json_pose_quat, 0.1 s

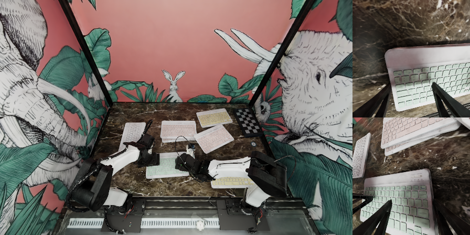R 224 11 43, 58 33 -75, 3 -92 -38, 80. L 217 191 29, 12 -20 -97, 5 -98 21, 78. Camera -132 60 869, 64 -1 -77, 0 -100 1
{"right": {"position": [0.224, 0.011, 0.043], "rotation": [0.189, -0.934, 0.045, -0.301], "gripper": 0.080}, "left": {"position": [0.217, 0.191, 0.029], "rotation": [0.104, 0.992, 0.032, 0.057], "gripper": 0.078}}

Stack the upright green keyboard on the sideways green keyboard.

{"right": {"position": [0.235, 0.004, 0.039], "rotation": [0.183, -0.929, 0.058, -0.316]}, "left": {"position": [0.238, 0.190, 0.032], "rotation": [0.112, 0.988, 0.024, 0.102], "gripper": 0.077}}
